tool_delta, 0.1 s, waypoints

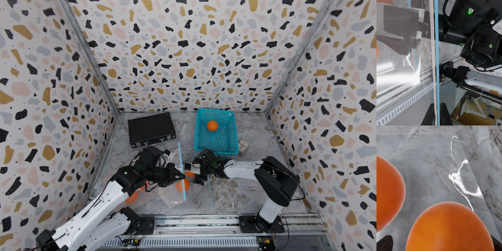R 41 850 352, -63 77 14, 4 -15 99, 91. L -11 656 254, 83 55 12, 54 -84 8, 3. Camera 882, 2 77 64, 100 -2 0

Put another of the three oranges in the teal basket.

R507509501498501501468 L500500500500499501497
